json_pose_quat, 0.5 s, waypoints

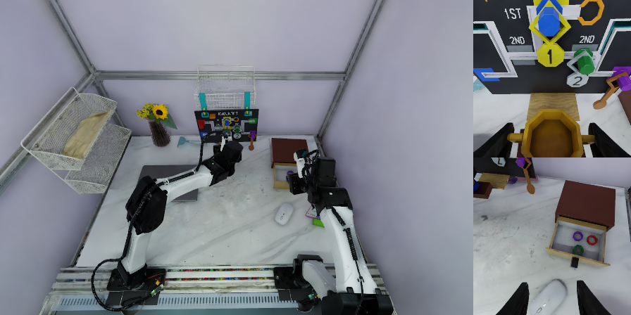R 297 -285 234, 72 15 -68, 20 -98 0, 47. L 487 -28 197, 93 0 -37, 1 -100 2, 70. Camera -130 -54 881, 63 -1 -78, -1 -100 1
{"right": {"position": [0.297, -0.285, 0.234], "rotation": [0.042, -0.910, -0.093, -0.401], "gripper": 0.047}, "left": {"position": [0.487, -0.028, 0.197], "rotation": [0.006, 0.827, 0.010, 0.562], "gripper": 0.070}}

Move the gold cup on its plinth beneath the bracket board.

{"right": {"position": [0.296, -0.284, 0.233], "rotation": [0.039, -0.911, -0.088, -0.401], "gripper": 0.048}, "left": {"position": [0.514, -0.030, 0.199], "rotation": [0.012, 0.826, 0.012, 0.563], "gripper": 0.030}}
